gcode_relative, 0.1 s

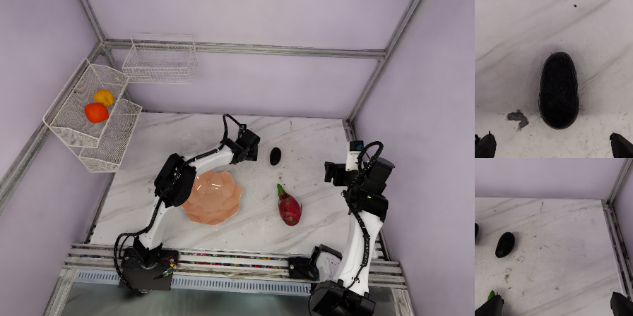R 286 -349 273, 85 7 -51, 8 -100 0, 88. L 461 -10 80, 63 -2 -78, -5 -100 -1, 91. Camera -182 -20 975, 56 2 -83, 5 -100 1

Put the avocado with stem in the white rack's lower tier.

T1 G91 G1 X0.0 Y0.0 Z0.0 A0.0 B0.0 C0.0 S88.9
T2 G91 G1 X6.9 Y-1.0 Z-5.1 A0.0 B0.0 C0.0 S92.6
